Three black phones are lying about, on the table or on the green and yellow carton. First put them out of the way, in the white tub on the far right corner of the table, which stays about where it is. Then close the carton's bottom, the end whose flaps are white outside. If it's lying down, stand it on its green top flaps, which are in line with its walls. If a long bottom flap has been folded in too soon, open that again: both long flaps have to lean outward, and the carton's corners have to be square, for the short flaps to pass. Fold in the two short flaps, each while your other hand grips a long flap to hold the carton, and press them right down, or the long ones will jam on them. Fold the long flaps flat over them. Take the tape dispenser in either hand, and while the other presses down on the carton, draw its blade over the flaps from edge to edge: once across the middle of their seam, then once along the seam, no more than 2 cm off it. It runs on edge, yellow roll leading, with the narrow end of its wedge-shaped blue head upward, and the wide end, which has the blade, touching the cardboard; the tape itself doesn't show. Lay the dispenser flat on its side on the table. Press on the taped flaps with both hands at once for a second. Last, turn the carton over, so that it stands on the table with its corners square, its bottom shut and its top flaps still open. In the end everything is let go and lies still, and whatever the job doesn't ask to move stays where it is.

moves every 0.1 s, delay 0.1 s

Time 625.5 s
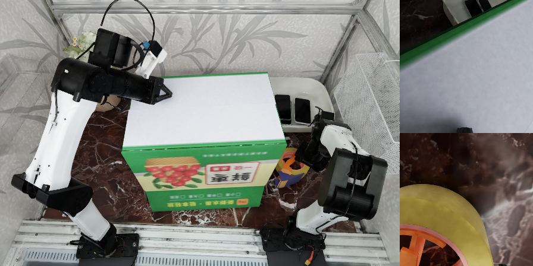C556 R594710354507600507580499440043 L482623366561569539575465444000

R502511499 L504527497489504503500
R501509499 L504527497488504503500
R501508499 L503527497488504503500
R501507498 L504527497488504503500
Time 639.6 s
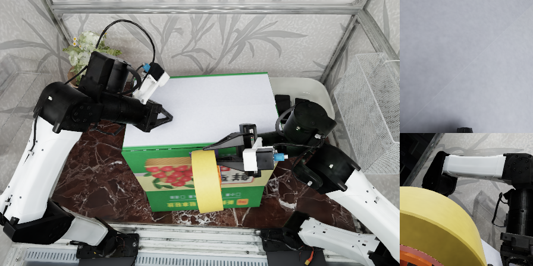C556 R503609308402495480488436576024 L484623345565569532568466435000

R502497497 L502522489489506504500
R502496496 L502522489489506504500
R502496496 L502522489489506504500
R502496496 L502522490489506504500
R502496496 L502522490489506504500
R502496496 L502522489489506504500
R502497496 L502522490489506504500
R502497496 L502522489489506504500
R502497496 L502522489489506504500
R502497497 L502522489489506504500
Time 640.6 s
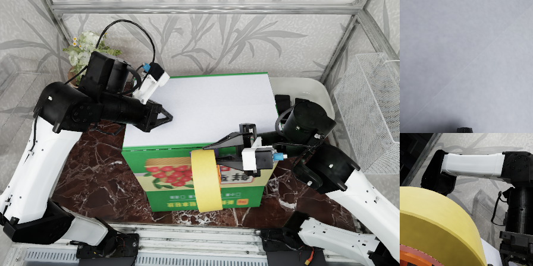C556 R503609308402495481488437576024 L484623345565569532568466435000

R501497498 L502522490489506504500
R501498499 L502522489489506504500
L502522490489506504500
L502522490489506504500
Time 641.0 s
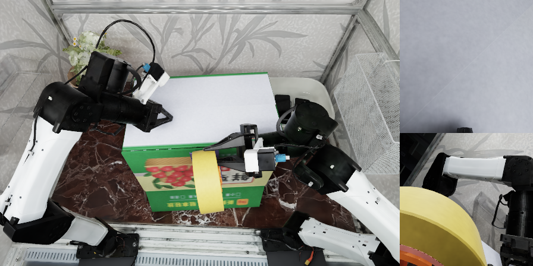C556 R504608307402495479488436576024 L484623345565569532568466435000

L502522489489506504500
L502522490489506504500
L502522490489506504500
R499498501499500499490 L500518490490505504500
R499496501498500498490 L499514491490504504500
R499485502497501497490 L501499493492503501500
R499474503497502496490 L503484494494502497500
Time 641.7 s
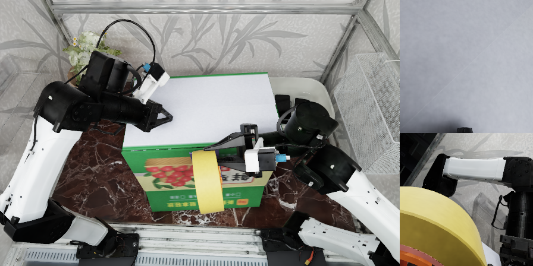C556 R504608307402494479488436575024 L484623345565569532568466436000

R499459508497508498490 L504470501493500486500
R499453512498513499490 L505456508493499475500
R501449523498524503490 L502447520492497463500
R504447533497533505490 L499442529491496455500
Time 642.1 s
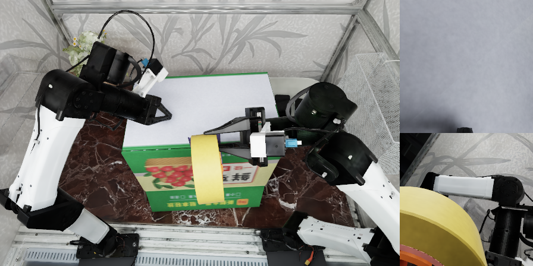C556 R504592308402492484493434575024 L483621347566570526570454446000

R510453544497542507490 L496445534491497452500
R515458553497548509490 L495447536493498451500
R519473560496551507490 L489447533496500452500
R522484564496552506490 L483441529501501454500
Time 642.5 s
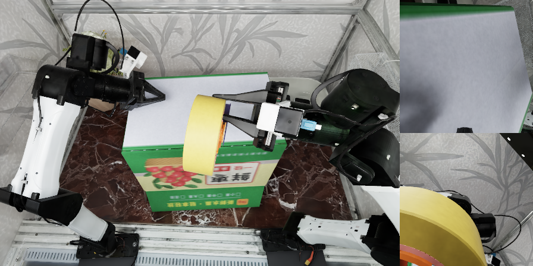C556 R507574314403481515524434572024 L478618362583550525556421476000

R525493566496553504490 L479439522505504458500
R529497564497552503490 L478441516508506462500
R533497562498551502490 L480450510510509469500
R536497559499549502490 L479457505511511474500
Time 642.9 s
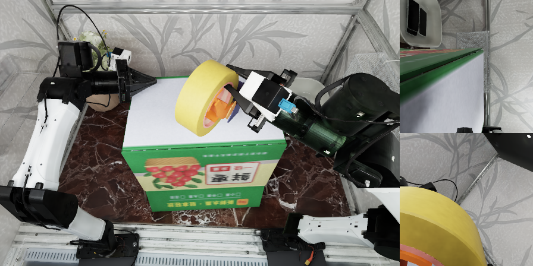C556 R511573329420481556554437556024 L470616376593523530524403498000

R538498557499547500490 L479462502513512481500
R540498554499545499490 L478469499513512485500
R541502550498541497490 L480477498514511491500
R544503547497539497490 L482488499512509495500
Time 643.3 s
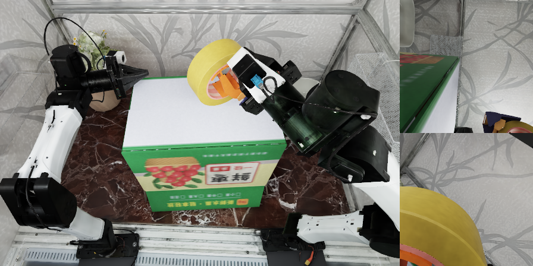C556 R520577345450487585569434530024 L464616383596504529502400507000

R542504536498531499490 L487496496512508498500
R537506527498525500490 L490501492512507500500
R526512516499516501490 L494502490512507501500
R515519511500509501490 L495502490511506502500
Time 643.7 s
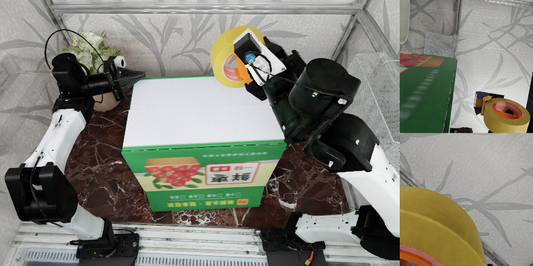C556 R531580357478491597573432510024 L460620386596499527496401511000

R507522506500504502490 L495508491507507502500
R505517502502502503490 L495513492502507502500
R505507499503501505490 L495515493500507502500
R506501498503501505490 L496516494499507502500
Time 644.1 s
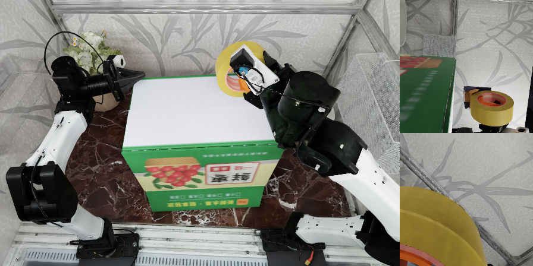C556 R532591359483496598569429509023 L460620385596497527495400506000

R505493498503501506490 L496516493500507502500
R505490499503501506490 L495516493500507502500
R504491499503501506490 L495516493500507502500
R504491500503501505490 L496516493499507502500
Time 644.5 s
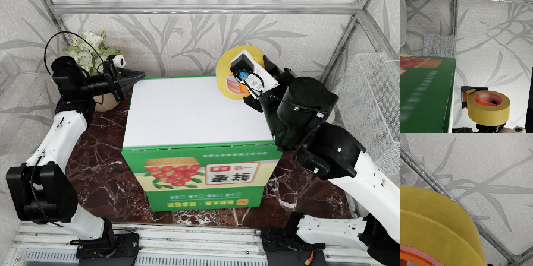C556 R533593359483496598570429509024 L460620385596497527496400506000

R504491499503500505490 L496516493499507502500
R504492499503501505490 L495516493499507502500
R503493499502500504490 L495516493499507502500
R503495500502500503490 L496516493499507502500
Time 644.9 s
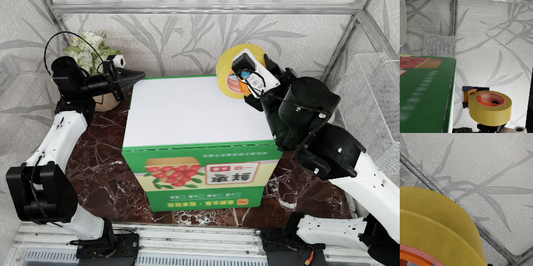C556 R533592358483494598571430508023 L460620385596497527496400506000

R502497500 L496516493499507502500
L495516493499507502500
L495516493499507502500
R499502501 L495516493499507502500
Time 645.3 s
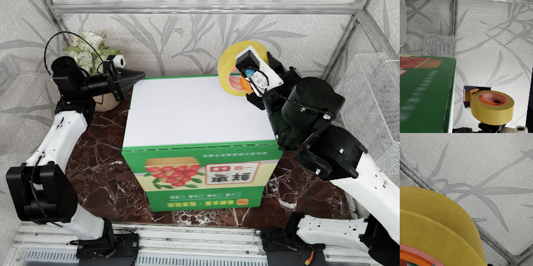C556 R534590358484492598573432506023 L460620385596497527496400506000

R499502501 L496516493499507502500
R499502501 L496516493499507502500
L496516493499507502500
L495516493499507502500
L495516493499507502500
L496516493499507502500
L496516494499507502500
L496516493499507502500
L495516493499507502500
L495516494499507502500
R500504500500500500490 L496516493499507502500
R501508499500500501490 L496516493499507502500
R502518499 L495516493499507502500
R505522497 L495516493499507502500
R506520497502501503490 L496516493499507502500
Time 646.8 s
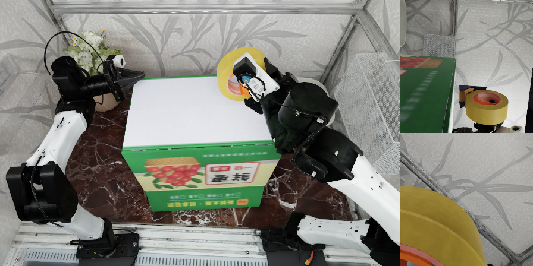C556 R534594359484494598572431507023 L460620385596497527496400506000

R506515497502501503490 L496516493499507502500
R503513500 L496516493499507502500
R500515502498503498490 L495516493499507502500
R495516503497505497490 L495516493499507502500
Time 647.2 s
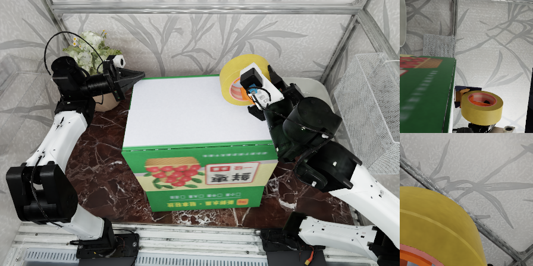C556 R536598357484489598575435505023 L460620385596497527496400506000

R491516503497506497490 L496516493499507502500
R478517502497506497490 L496516493499507502500
R464518501496505496490 L496516493499507502500
R452520499496502496490 L496516493499507502500
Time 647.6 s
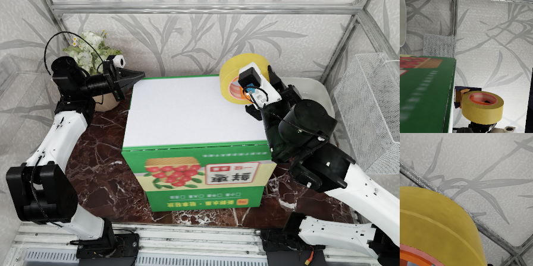C556 R534598357489487599577437500023 L460620385596497527496400506000

R448520499496501495490 L496516493499507502500
R457518500496500495490 L496516493499507502500
R455518499496499495490 L496516493499507502500
R450519498495497494490 L496516493499507502500
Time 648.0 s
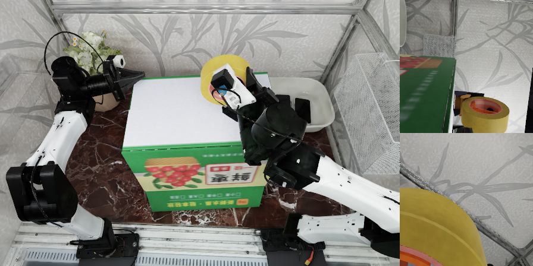C556 R523598357491487599577437498024 L460620385596497527495400506000

R455518497495497495490 L496515493499507502500
R450518496496495495490 L496515493499507502500
R450517496496496496490 L496516493499507502500
R455516496496496496490 L496516493499507502500
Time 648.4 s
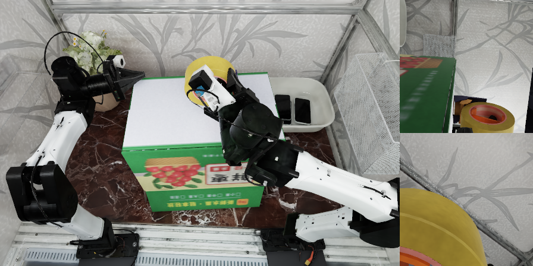C556 R513599356490488599577436500024 L460620385596497527495400506000

R451516495497495496490 L496515493499507502500
R450514494497495497490 L496515493499507502500
R456513495497495497490 L496516493499507502500
R451513494497494497490 L496515493499507502500
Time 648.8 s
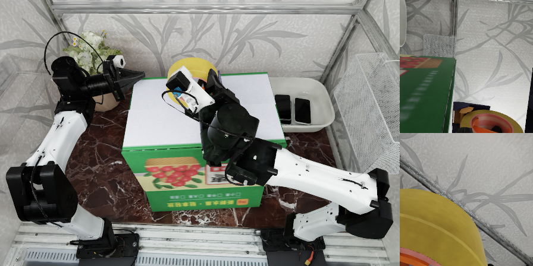C556 R502599356488489599576435502024 L460620385596497527495400506000

R451513493498494498490 L496515493499507502500
R455514493498494498490 L496515493499507502500
R451516491498494498490 L496515493499507502500
R448515490498493499490 L496515493499507502500
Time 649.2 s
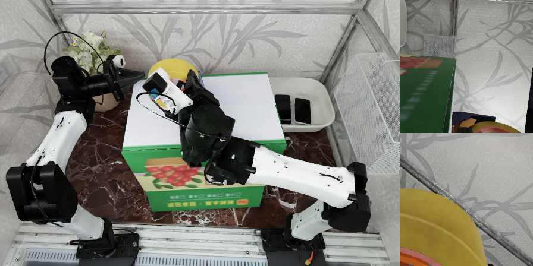C556 R492599355485489598577436504024 L460620385596497527496400506000

R452515491498493498490 L496515493499507502500
R450516490498492498490 L496515493499507502500
R448515490499492499490 L496515493499507502500
R452517490499493498490 L496515493499507502500
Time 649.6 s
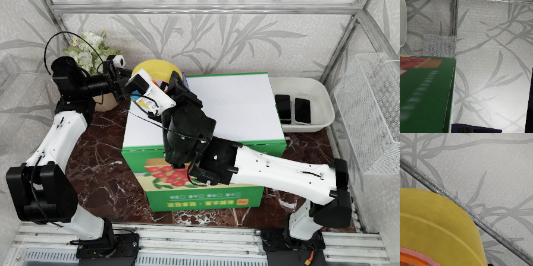C556 R482599354482488598578438507024 L460620385596497527496400506000

R448517489499492497490 L496515493499507502500
R445517488499491498490 L496515493499507502500
R450516489499491497490 L496515493499507502500
R449517488499490497490 L496515493499507502500
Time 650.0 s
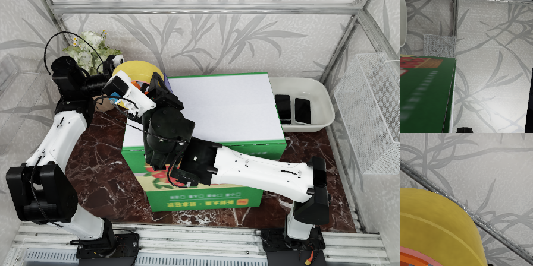C556 R471598353479487597580441509024 L460620385596497527496400506000

R451516488499490497490 L496515493499507502500
R450518488499491497490 L496515493499507502500
R452519487500491495490 L496515493499507502500
R457519488500492495490 L496515493499507502500
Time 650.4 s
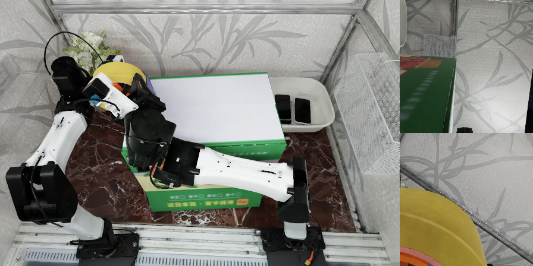C556 R462598353476485596581443512024 L460620385596497527496400506000

R459520489499492495490 L496515493499507502500
R461522489499492495490 L496515493499507502500
R464524489499493494490 L496515493499507502500
R466525489499493494490 L496515493499507502500
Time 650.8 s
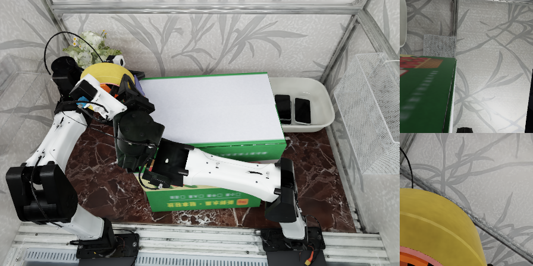C556 R456598352473484595582445514024 L460620385596497527496400506000

R465527490499494493490 L497515493499507502500
R464528490499494494490 L496515493499507502500
R463528490499494493490 L496515493499507502500
R467527490499494493490 L497515493499507502500
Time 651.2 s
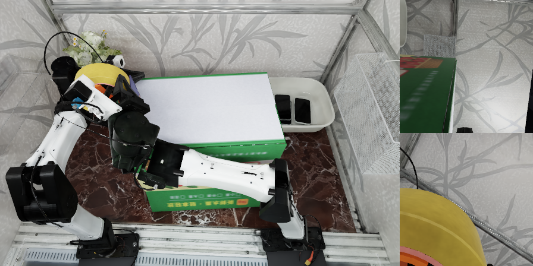C556 R453598351472483595583446515023 L460620385596497527496400506000

R470526490499494493490 L497515493499507502500
R473526491499495492490 L497515493499507502500
R474526491499495492490 L497515493499507502500
R474526491499495492490 L497515493499507502500
R474526491499495492490 L497515493499507502500
R475526491499495492490 L497515493499507502500
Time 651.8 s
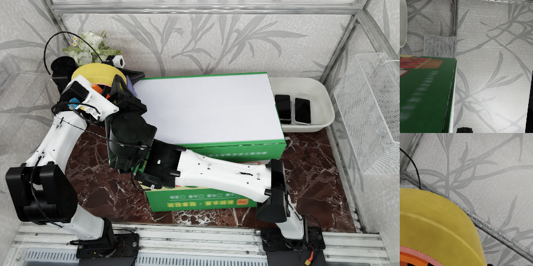C556 R451598351472482594583447515023 L460620385596498528496400506000

R500500500500500500490 L497515493499507501500
R500500500 L497515493499508501500
L497515493499508502500
L497515493499508502500
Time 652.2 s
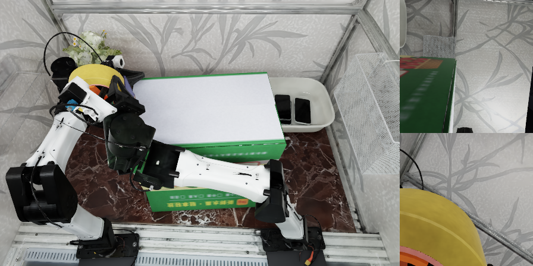C556 R450598351471482594583447516023 L460620385596497528495400506000

L497515493499508502500
L497515493499508502500
L497515493499508502500
L497515493499508502500
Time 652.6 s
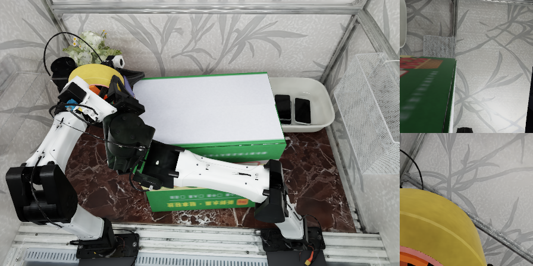C556 R450598351471482594583447516023 L460620385596497528495400506000

L497515493499508502500
L497515493499508502500
L497515493499508502500
L497515493499508502500
R497502500500500499490 L497515493499508502500
R494503499 L497515493499508502500
R488504499500500498490 L497515493499508502500
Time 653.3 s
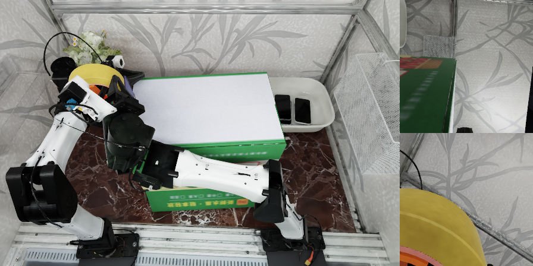C556 R450598351472482594584447515023 L460620385596497528495400506000

R481505498500499497490 L497515493499508502500
R480505498500498497490 L497515493499508502500
R482505498500498496490 L497515493499508502500
R490500499500498495490 L498515493499508502500
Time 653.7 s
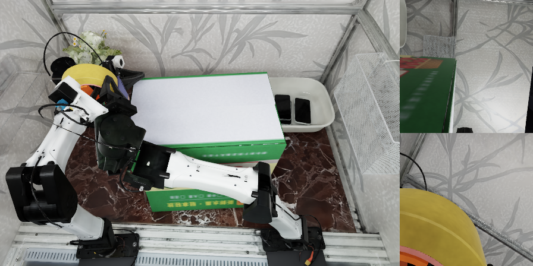C556 R446598351473482594584448514023 L460620385596497528495400506000

R497493499501498495490 L498515493499508502500
R512481498500499495490 L498515493499508502500
R526468496500500497490 L498515493499508502500
R547456493499502498490 L498515493499508502500
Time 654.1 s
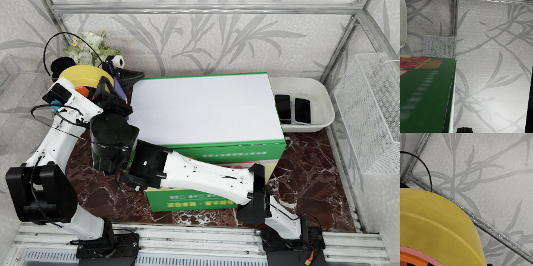C556 R444598350471484594581444515023 L460620385596497528495400506000

R567445492499504502490 L498515493499508502500
R587436491498504504490 L498515493499508502500
R603427491499505506490 L498515493499508502500
R611429493499505507490 L498515493499508502500
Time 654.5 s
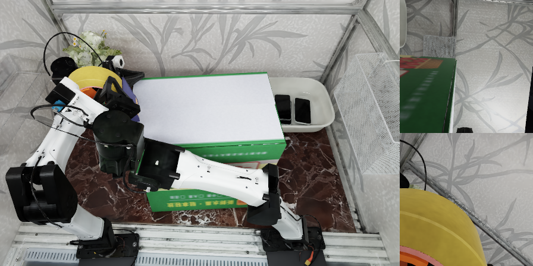C556 R453593346471489595577438516023 L460620385596497528495400506000

R609440496499505505490 L498515493499508502500
R602458499500504500490 L498515493499508502500
R593471502500503496490 L498515493499508502500
R588483505500503493490 L498515493499508502500
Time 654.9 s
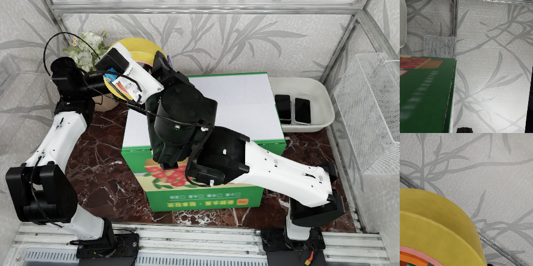C556 R482576343476489596580442513023 L460620385596497528495400506000

R587487508501503493490 L498515493499508502500
R589493512501503492490 L498515493499508502500
R589495514501503493490 L498514493499508502500
R588498514500503495490 L498515493499508502500
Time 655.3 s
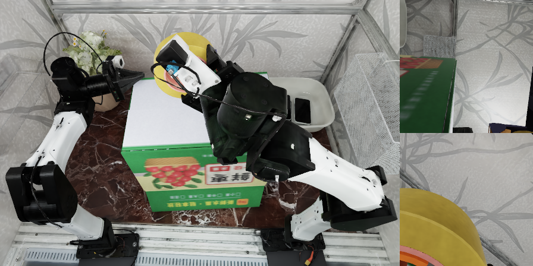C556 R502575344478491597576436511023 L460620385596497528495400506000

R585503514499504496490 L498515493499508502500
R581510514497505497490 L498515493499508502500
R577516514495507499490 L498514493499508502500
R574522513493510503490 L498515493499508502500
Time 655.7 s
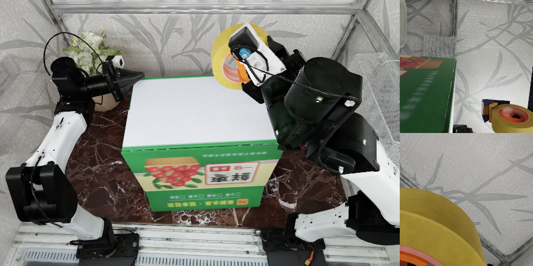C556 R533575350488494599574433505023 L460620385596497528495400506000

R573525512491512506490 L498515493499508502500
R572530510490516512490 L498515493499508502500
R572532509489519516490 L498514493499508502500
R569538506488521520490 L498514493499508502500
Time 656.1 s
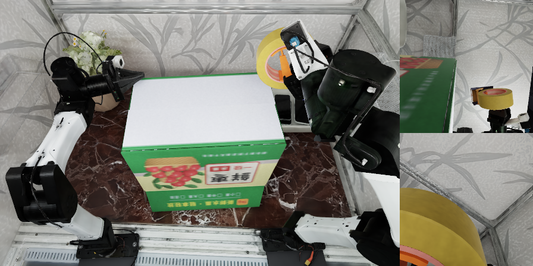C556 R557583357509504600578437496023 L460620385596497528495400506000

R566542504488524523490 L498515493499508502500
R558549502487524523490 L498514493499508502500
R550555501486523523490 L498515493499508502500
R539562501483521521490 L498515493499508502500
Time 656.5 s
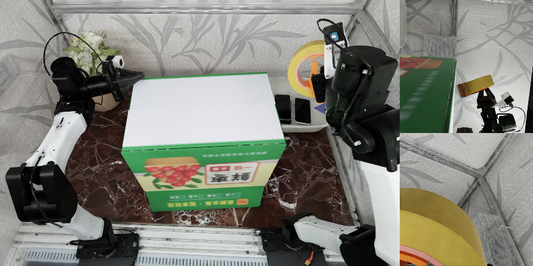C556 R579597360535523591585451480023 L460620385596497528495400506000

R531566501481519519490 L498514493499508502500
R520568499479514516490 L498514493499508502500
R515569497479512515490 L498515493499508502500
R509570495478509513490 L498515493499508502500
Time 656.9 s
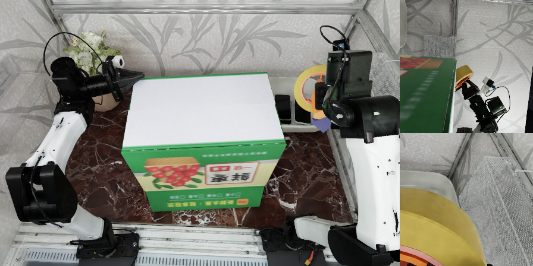C556 R588619363545551574588461473023 L460620385596497528495400506000

R505570495478507512490 L498514493499508502500
R503570495478505512490 L498514493499508502500
R502570495478504513490 L498514493499508502500
R502570493479504514490 L498514493499508502500
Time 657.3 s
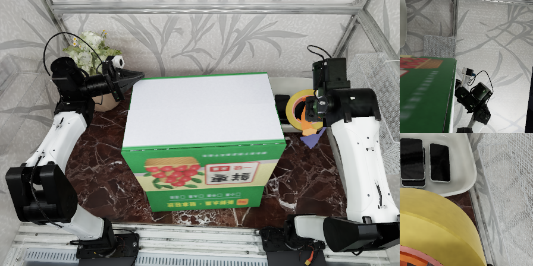C556 R589641363542571556591466476023 L460620385596497528495400506000

R502569493479504515490 L498514493499508502500
R503570492481505517490 L498514493499508502500
R504569493483506518490 L498514493499508502500
R505567491486508518490 L498514493499508502500
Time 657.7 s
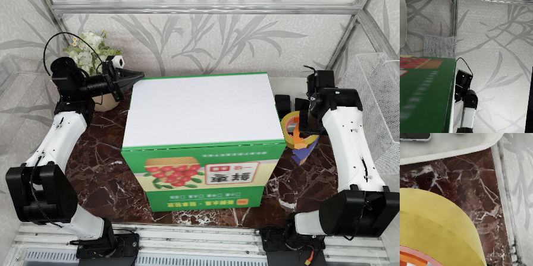C556 R590668362530591530594476477023 L460620385596497528495400506000

R505564489487509519490 L498514493499508502500
R506556487489509517490 L498514493499508502500
R507550485491509516490 L498514493499508502500
R507542486494507512490 L498514493499508502500
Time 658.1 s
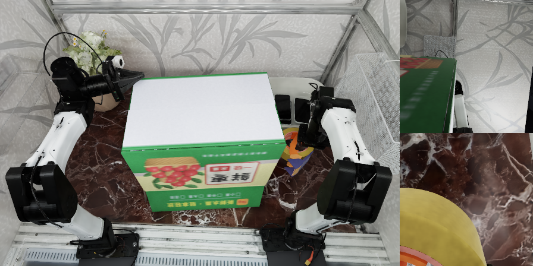C556 R592689360516598512594489468023 L460620385596497528495400506000

R506537487495505510490 L498514493499508502500
R505534490497502506490 L498514493499508502500
R505533491498500504490 L498514493499508502500
R504531489498499503490 L498514493499508502500
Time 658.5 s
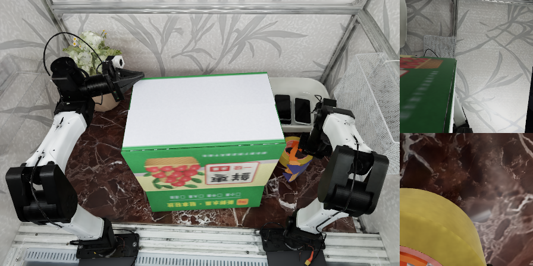C556 R595702359510599507592494461023 L460620385596497528495400506000

R503529489498498503490 L498514493499508502500
R501523488497498503490 L498514493499508502500
R499519487497497503490 L498514493499508502500
R498512486496497503490 L498514493499508502500
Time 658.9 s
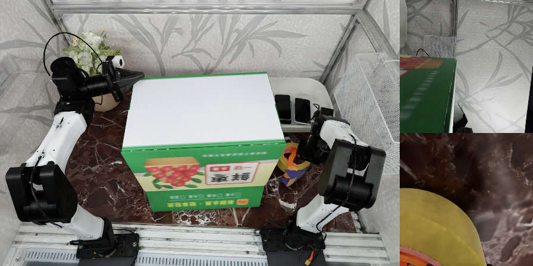C556 R596712358509599506591494459023 L460620385596497528495400506000

R498508483496497503490 L498514493499508502500
R498504484495497503490 L498514493499508502500
R497502483495497503490 L498514493499508502500
R497502483495497503490 L498514493499508502500
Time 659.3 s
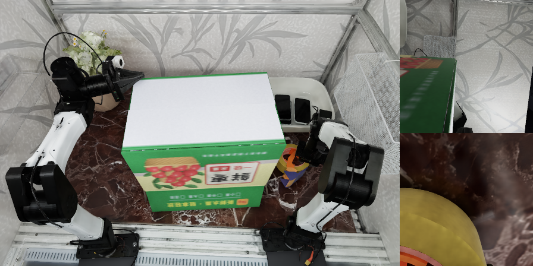C556 R596714358509599507591494459023 L460620385596497528495400506000

R498502483495497503490 L498514493499508502500
R498502483495497503490 L498514493499508502500
R497502483495497503490 L498514493499508502500
R497502483495497503490 L498514493499508502500
R497502485496498502490 L498514493499508502500
R498502486496498501490 L498514493499508502500
